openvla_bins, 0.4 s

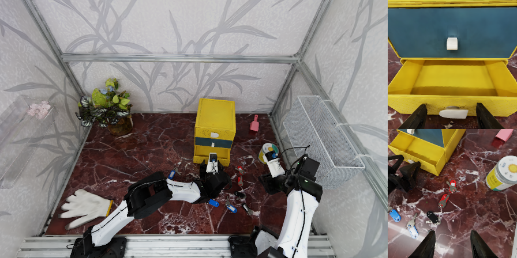R 291 195 772, -23 3 97, 94 -25 23, 47. L 86 167 947, 6 -55 83, 100 6 -3, 64. Camera 898, 1 -63 -78

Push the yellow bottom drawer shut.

128 128 128 128 128 128 134 130 113 143 127 126 128 178
